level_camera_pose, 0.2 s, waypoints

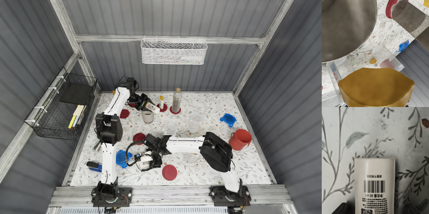R -57 878 289, -38 92 -11, -24 2 97, 61. L -52 713 575, 76 66 1, 49 -57 66, 41. Camera 893, 1 78 63, 100 -1 0
R486720322462592489476502597061 L487678394576566501549443566041

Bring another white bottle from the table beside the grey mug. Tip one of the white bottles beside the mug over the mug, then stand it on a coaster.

R486717322462592488475502597064 L487678394576566501549443566029
